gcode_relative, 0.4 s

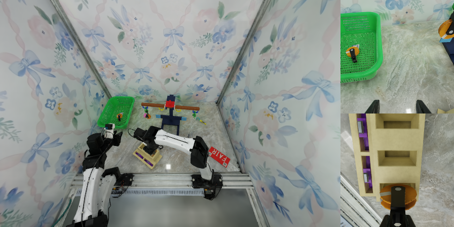R 162 66 155, 7 11 -99, 83 -56 0, 16. L 250 300 224, 89 -15 -42, -17 -99 0, 41. Camera -121 -56 898, 63 0 -78, 0 -100 0

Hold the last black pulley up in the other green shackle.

T1 G91 G1 X1.1 Y0.9 Z8.8 A0.3 B-0.2 C0.4 S0.2
T2 G91 G1 X0.0 Y0.0 Z0.0 A0.0 B0.0 C0.0 S41.9
